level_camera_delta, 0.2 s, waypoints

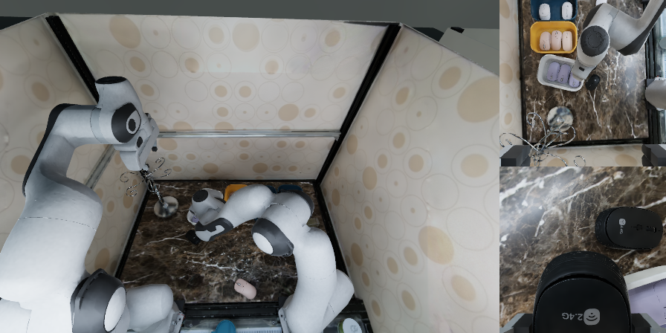R -189 1017 476, 1 100 2, -86 0 52, 58. L -345 530 500, 0 100 0, -1 0 -100, 78. Camera 1128, 2 75 66, 100 -3 0

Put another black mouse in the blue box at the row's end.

R552492505498513502460 L500500500500500500500
